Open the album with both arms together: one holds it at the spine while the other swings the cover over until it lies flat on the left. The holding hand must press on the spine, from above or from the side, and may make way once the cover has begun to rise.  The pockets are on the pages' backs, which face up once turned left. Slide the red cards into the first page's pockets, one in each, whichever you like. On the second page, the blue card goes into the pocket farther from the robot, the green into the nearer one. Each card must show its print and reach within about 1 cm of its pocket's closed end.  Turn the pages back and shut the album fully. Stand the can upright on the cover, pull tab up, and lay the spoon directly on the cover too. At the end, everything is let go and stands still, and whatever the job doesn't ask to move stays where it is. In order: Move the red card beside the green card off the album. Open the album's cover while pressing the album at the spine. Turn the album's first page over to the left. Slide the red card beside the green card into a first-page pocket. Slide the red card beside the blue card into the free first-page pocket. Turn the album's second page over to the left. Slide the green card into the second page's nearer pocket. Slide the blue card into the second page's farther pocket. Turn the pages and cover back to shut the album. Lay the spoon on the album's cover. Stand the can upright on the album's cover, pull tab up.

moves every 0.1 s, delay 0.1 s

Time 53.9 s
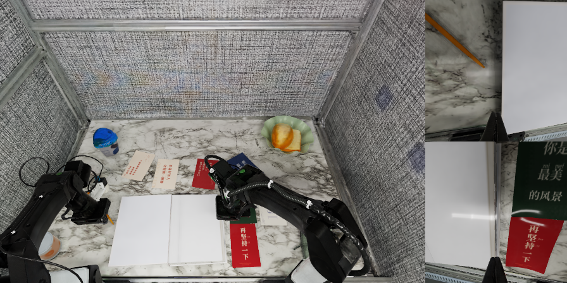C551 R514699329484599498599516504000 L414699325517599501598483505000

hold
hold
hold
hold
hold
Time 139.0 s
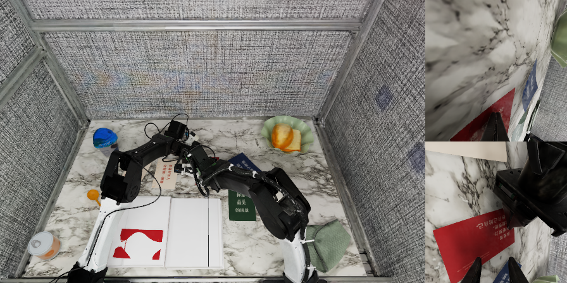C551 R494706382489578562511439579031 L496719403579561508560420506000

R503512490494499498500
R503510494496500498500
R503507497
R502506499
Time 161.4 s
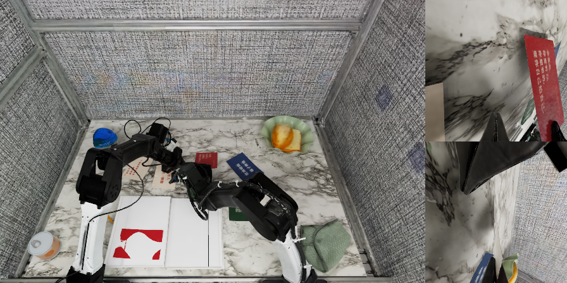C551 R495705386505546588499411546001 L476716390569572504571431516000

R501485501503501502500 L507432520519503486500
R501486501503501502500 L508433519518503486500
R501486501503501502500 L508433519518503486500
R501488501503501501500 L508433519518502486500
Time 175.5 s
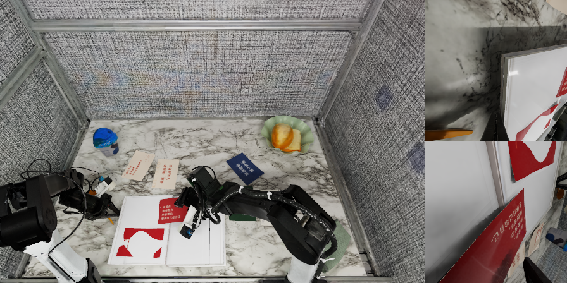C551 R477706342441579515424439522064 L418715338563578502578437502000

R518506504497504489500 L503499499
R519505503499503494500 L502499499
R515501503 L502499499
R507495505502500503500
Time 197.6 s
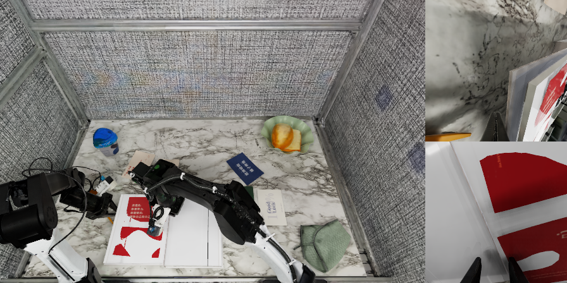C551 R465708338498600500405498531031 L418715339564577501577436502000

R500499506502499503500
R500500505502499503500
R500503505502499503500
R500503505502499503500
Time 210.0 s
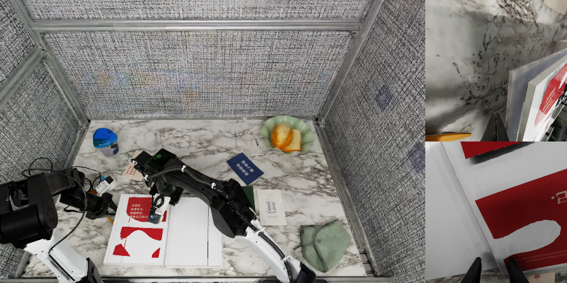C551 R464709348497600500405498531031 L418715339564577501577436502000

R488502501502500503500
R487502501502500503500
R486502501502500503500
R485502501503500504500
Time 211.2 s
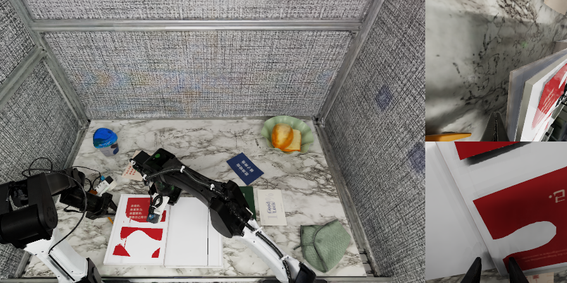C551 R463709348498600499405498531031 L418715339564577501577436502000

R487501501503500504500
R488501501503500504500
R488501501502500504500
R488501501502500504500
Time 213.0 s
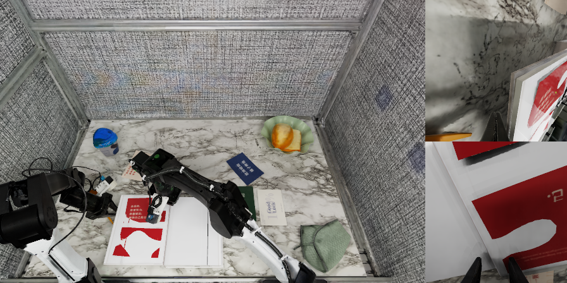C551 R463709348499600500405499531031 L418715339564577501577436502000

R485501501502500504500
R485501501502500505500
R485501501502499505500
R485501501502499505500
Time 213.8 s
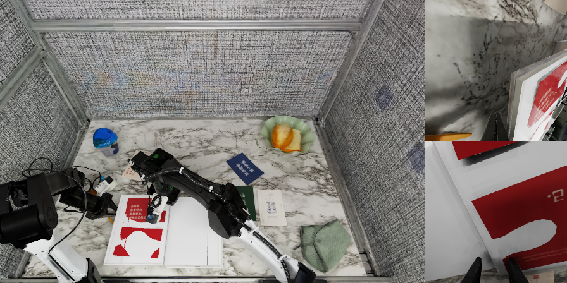C551 R463709348500600500405500531031 L418715339564577501577436502000

R485501501502499506500
R485501501502499505500
R485501501502499505500
R485501501502499505500
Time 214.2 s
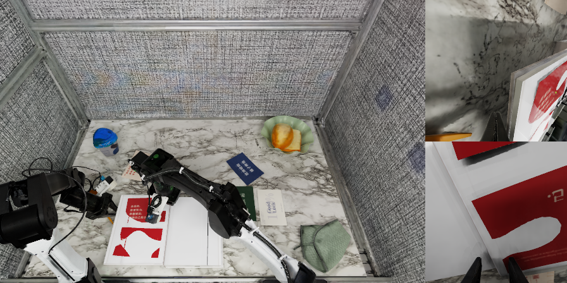C551 R463709348500600500405500531031 L418715339564577501577436502000

R485501501502499506500
R485501501502499506500
R488500501502499506500
R492500501502499505500
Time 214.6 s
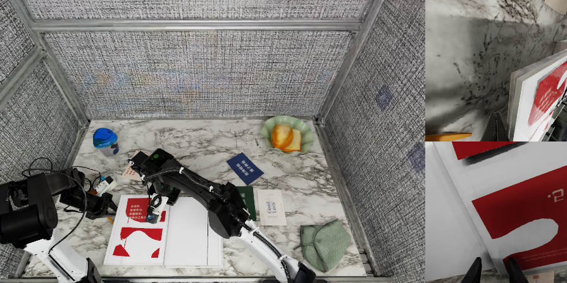C551 R463709348500600500405500531031 L418715339564577501577436502000

R495499501502499505500
R497499501502499505500
R498496501501499504500
R499493500500499503500
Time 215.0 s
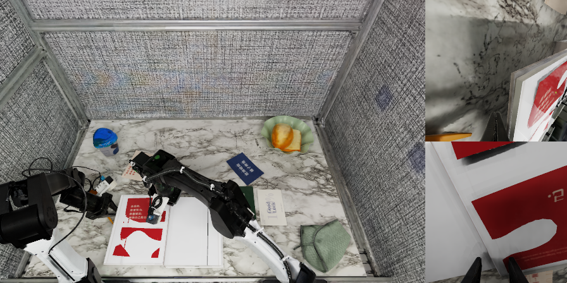C551 R463709348497600502405497531031 L418715339564577501577436502000

R499488500
R499483500
R499477501
R498472500500499503500
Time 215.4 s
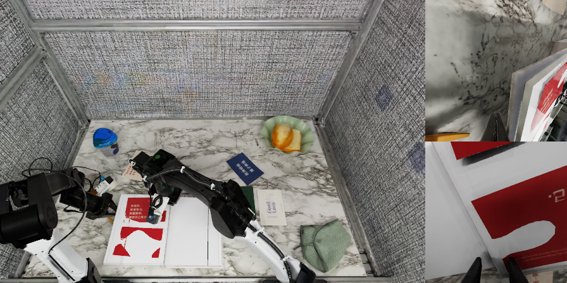C551 R463709348498600501405498532031 L419715339564576501576436502000

R498473500501499504500
R499474500501499504500
R502477498
R502477498
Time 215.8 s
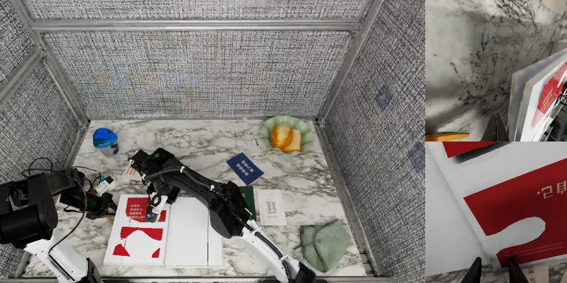C551 R462708349497600502405496532031 L419715339565576501576435502000

R503478497
R504479496
R504480497
R502480499
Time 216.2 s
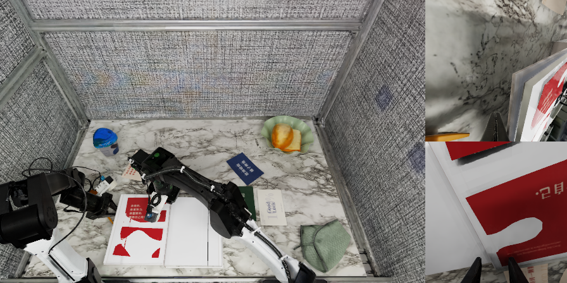C551 R462707348497600501405497531031 L419715339565576501576435502000

R501482500502500503500
R499483501502500503500
R499487501502500503500
R498495502
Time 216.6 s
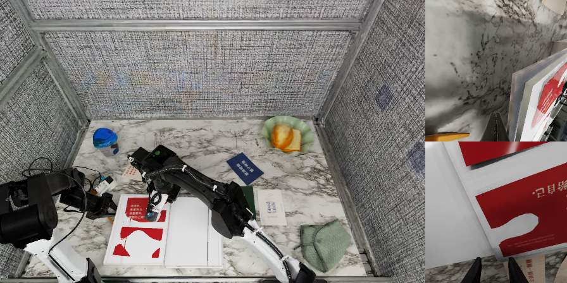C551 R462703348495600501405495531031 L419715339565576501576435502000

R499502501
R499505501
R499505501
R498502502
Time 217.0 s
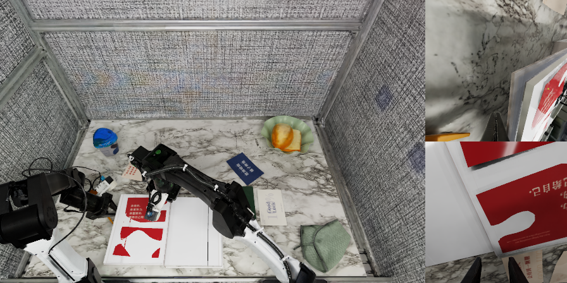C551 R463702348495600501405495531031 L418715339564577501577436502000

R498501501
hold
hold
hold
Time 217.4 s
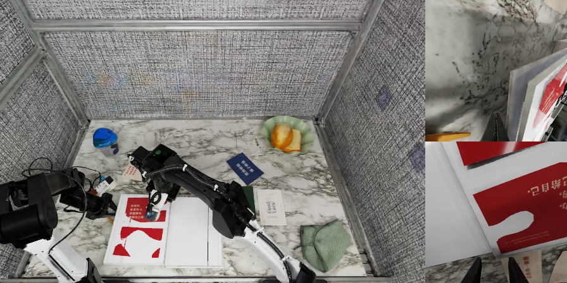C551 R462702348494600502405494531031 L418715339564577500577436502000

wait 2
R504501486
R507503473
R507501465
R496495470503501505500
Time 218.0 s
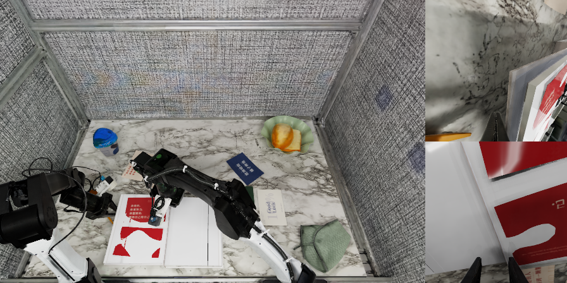C551 R467705342499600499405499530031 L418715339564577501577436502000

R492496478503502506500
R495503490502503504500
R500509498501503502500
R500511501501502502500
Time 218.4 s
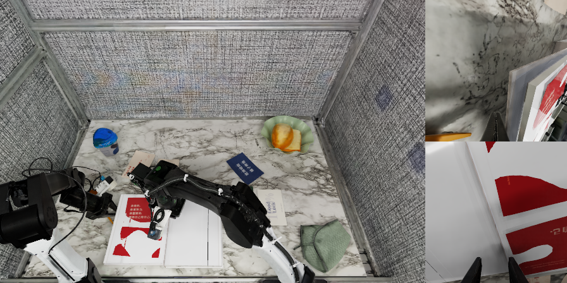C551 R467704334496600501404496529031 L418715339564577501577436502000

R499510502
R496507502
R495505503501502502500
R496504502
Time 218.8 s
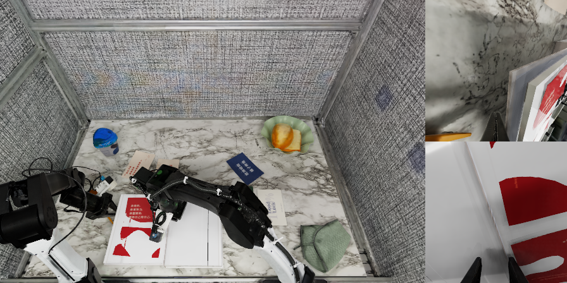C551 R467708334496600501404496529031 L418715339564577501577436502000

R497505501
R499507500
R500508500
R500508500
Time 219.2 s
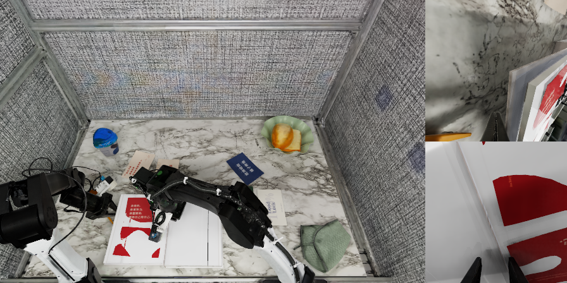C551 R466708334495600502405494529031 L418715339564577501577436502000

R499507500
R499506500
R500506500
R500505500
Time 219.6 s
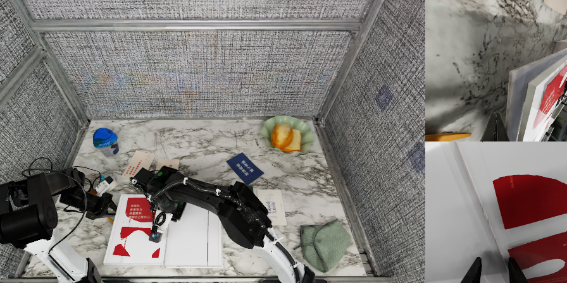C551 R466709334494600502405494529031 L418715339564577501577436502000

R500505500
R500505499
R500505499
R500505500
R501505500
R501504500
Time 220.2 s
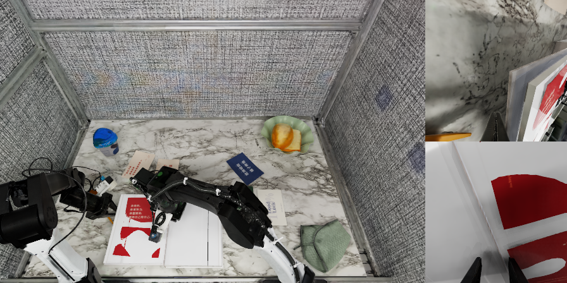C551 R466709335494600502405494530031 L418715339564577501577436502000

R500504499
R500504500
R501504500
R501504500
R499504500
R497503499
R496503500
R495503500
R494503501
R494503501
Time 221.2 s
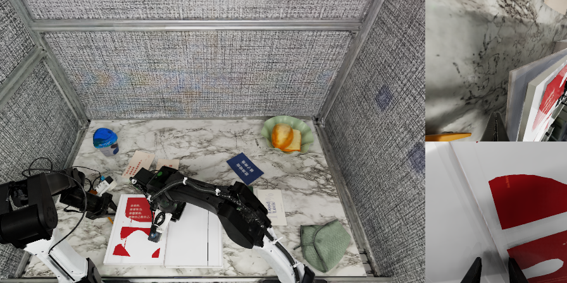C551 R466709335494600502405494531031 L418715339564577501577436502000

R493503501
R493503500
R493503500
R494503499
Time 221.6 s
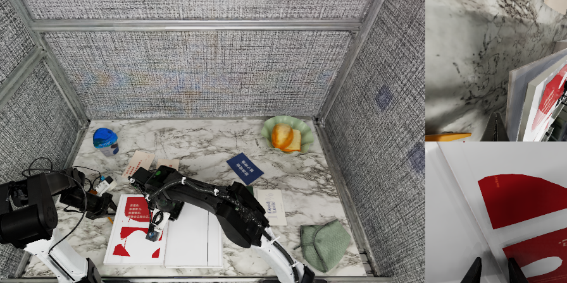C551 R464709335493600502405493532031 L418715339564577501577436502000

R495503499
R495503498
R494503498
R494503499
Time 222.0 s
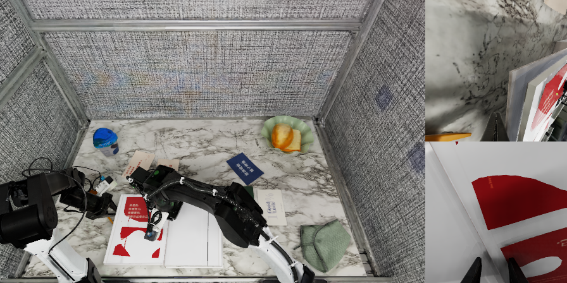C551 R463709335494600502405494532031 L418715339564577501577436502000

R494503499
R494503499
R494503499
R494503499
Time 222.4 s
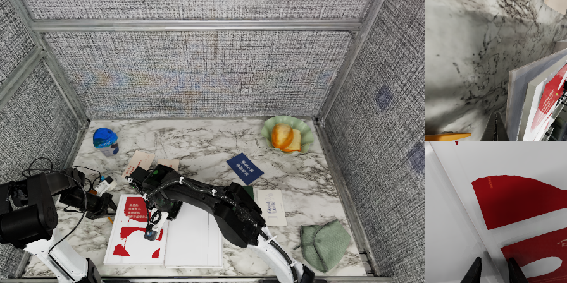C551 R463709335495600501405495532031 L418715339564577501577436502000

R494503499
R495503498
R495503498
R495503498
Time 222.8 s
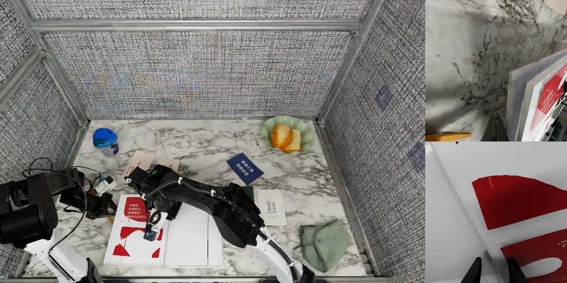C551 R463709335496600502405496532031 L418715339564577501577436502000

R495503498
R496503498
R496503498
R496502498
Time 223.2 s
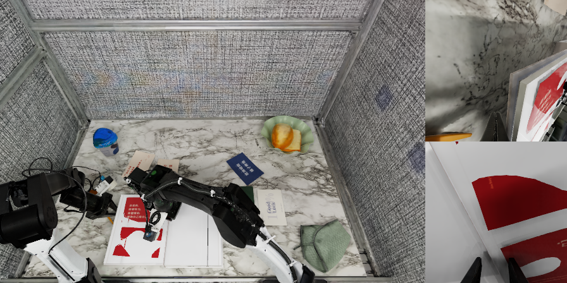C551 R463709335496600502405496532031 L418715339564577501577436501000

R497502499
R497502499
R497502499
R497502499
R497502499
R497502499
R497502499
R497502499
R497502499
R496502498
R496502498
R497499499
R497496499
R498492499
R499488499
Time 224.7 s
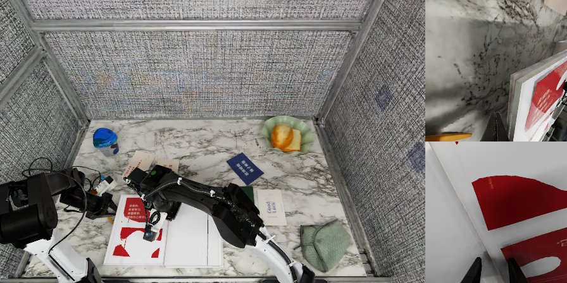C551 R463709335497600502405496532031 L418715339564577501577436501000

R500483499
R501478499
R502480499
R508482501
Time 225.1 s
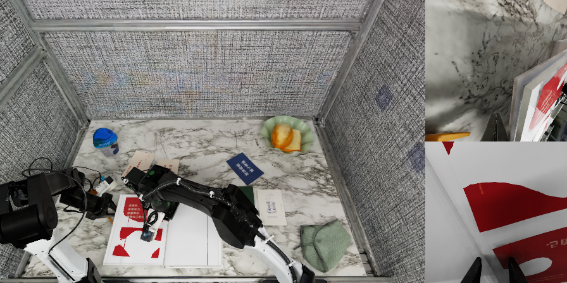C551 R460708334494600502405493530031 L418715339564577500577436502000

R513485504
R515485506
R515485507501501498500
R514485505
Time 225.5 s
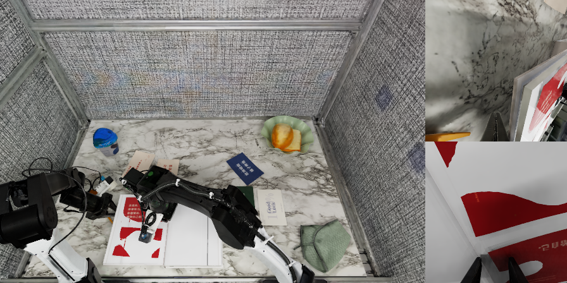C551 R459708333493600501405493530031 L418715339564577500577436502000

R512485504
R510485504
R505486503
R502489502
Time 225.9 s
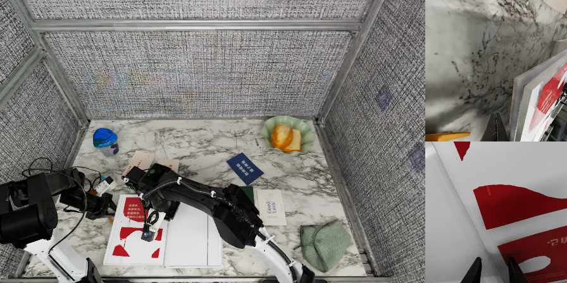C551 R462706334495600500405495531031 L418715339564577500577436502000

R500495501
hold
R499503500
R499502500
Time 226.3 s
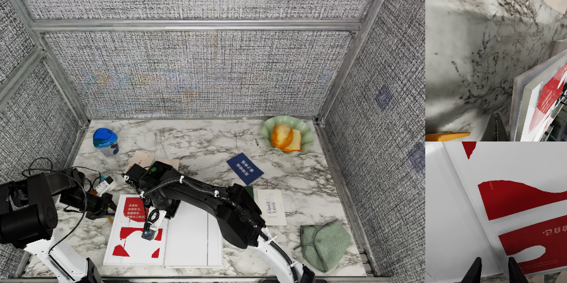C551 R462703334494600502405494530031 L418715339564577500577436502000

R499502500
R499502500
R499503500
R499502500
R499502500
R499502500
R499502500
R509496499500503500500 L496500499
R518489498500506500500 L493500499
R531482496498519500500 L489499499
R537473497497532502500 L486499499
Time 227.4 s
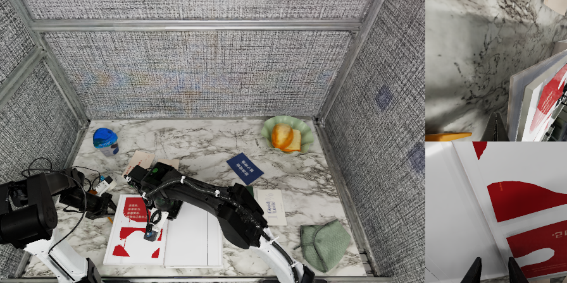C551 R466704333496600501405496532031 L418715339564577501577436502000

R535474497497541503494 L488498495499500507500
R530481496496546503494 L491499490498501514500
R523490494494547503494 L492498484497501522500
R520496492493548503500 L492496480497500529500
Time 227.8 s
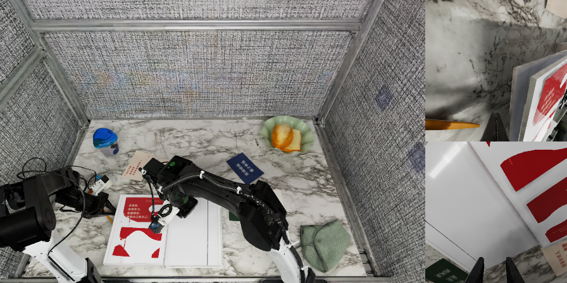C551 R477696333495600501423496564025 L415713339559580503580440501000

R518497493493549503500 L490497476497499532500
R516495494493550503500 L487499473496498534500
R514494495494550504495 L486502472496497530500
R514496494494550504495 L486503472496496526500
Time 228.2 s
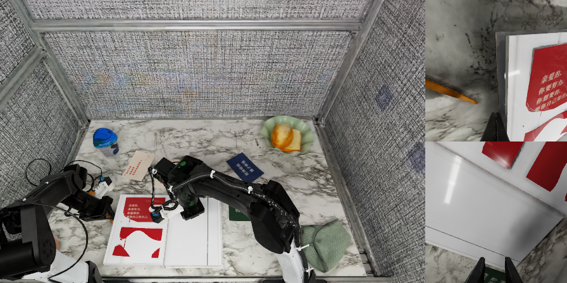C551 R484695331495600498459500591022 L415710333536593503593464498000

R514497494494550504494 L487504476496496519500
R512497494494550504500 L489504480496496513500
R510498495494550504500 L490504487497497509500
R511499496494550504500 L492505491497498506500
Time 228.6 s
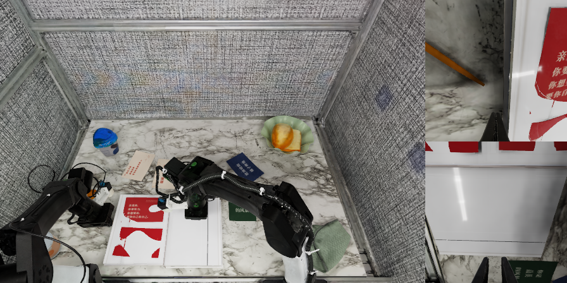C551 R490695329493600497504504600015 L414709327521598502598479500000

R511500496494550504495 L494504494497499505500
R512500496494550504495 L495504495498499505500
R512500497494550504500 L495504495498499504500
R513500497494550504500 L495504495498499504500
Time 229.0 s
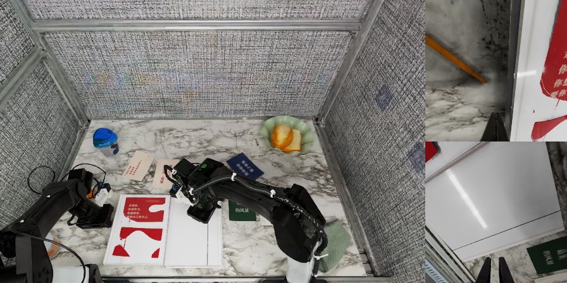C551 R495695328491599495549508587010 L413710326520598502598480502000

R514501498495550504500 L495503496499499503500
R516503497495550504500 L496501498
R518505498495550504500 L498500499
R520507499495550504500
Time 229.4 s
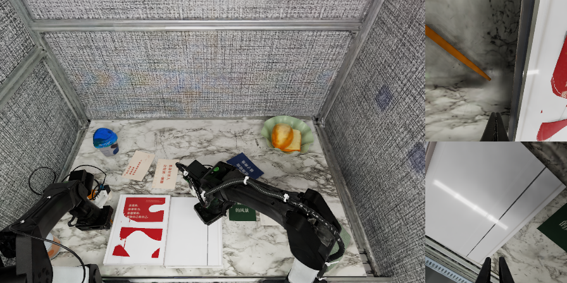C551 R502696326488599496583512555010 L412711325517599500599483502000

R522510500496545504491
R522512500497540504490
R519513501498529504500
R515512503499520503500
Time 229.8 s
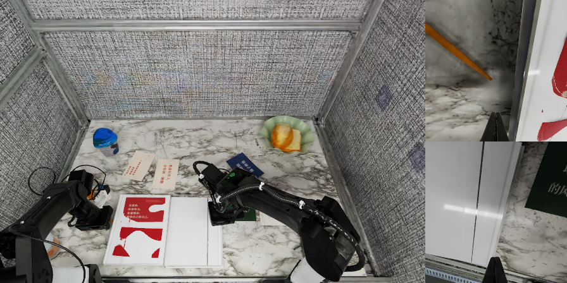C551 R511699325486599497598514516000 L412710325517599500599483503000

R506508504500511503500
R500504504501506503500
R497501503501503503500
R498500502501502502500
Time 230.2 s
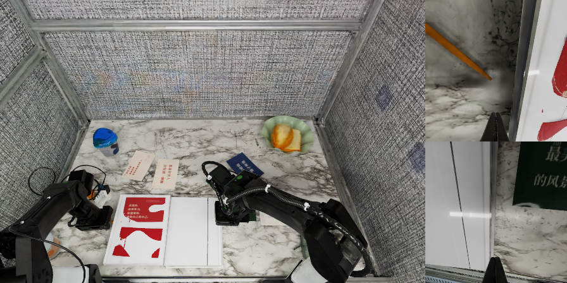C551 R514702325485599498599515504000 L412710325517599500599483503000

hold
hold
R499511501 L500503501
R498521501 L500505502499501500500
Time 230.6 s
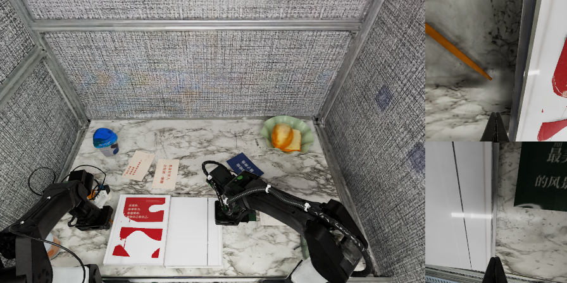C551 R513702326484599498599516503000 L412711324517599500599483503000

R498531501 L501506502
R497533502 L502507502
R496528503 L502506502
R495524504 L503505501
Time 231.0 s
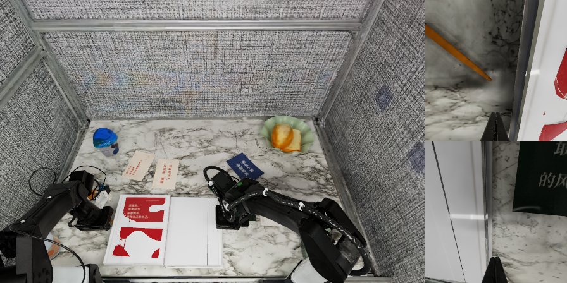C551 R514709325484599498599516502000 L412711324517599500599483502000

R494520504 L504504501
R494517502 L505504500
R495514500 L505504500
R494510500 L505503500
